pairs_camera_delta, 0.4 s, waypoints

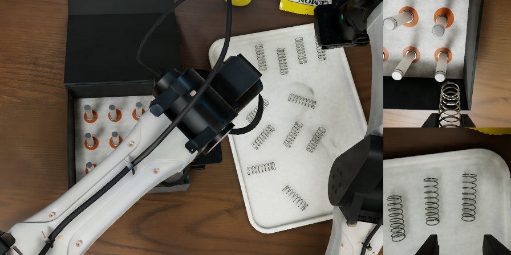R 243 -163 879, -10 5 99, 99 -10 10, 29. L -21 40 744, -11 23 97, 99 -7 12, 14. Camera 872, 11 -24 -96

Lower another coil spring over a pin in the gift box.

R: position x=+8 y=+11 z=+22 rotation rx=-3.0 ry=+0.9 rz=-0.5 grip=+1 | L: position x=+0 y=+0 z=-1 rotation rx=+0.2 ry=+0.2 rz=-0.1 grip=-14
